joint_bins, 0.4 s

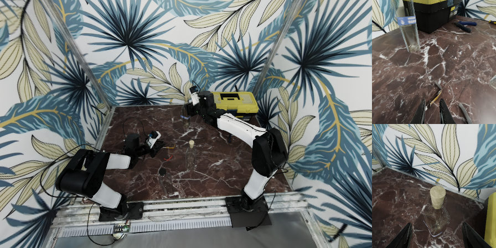R joints 28 100 79 -2 2 0, 479 -55 256, 82 41 -41, 45 -89 0, 64. L joints -13 90 25 38 39 19, 324 117 93, 51 -77 -37, -83 -55 1, 18. Camera -118 2 813, 63 -3 -78, -5 -100 0

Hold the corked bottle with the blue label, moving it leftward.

127 151 149 129 127 128 173 128 128 128 128 128 128 51
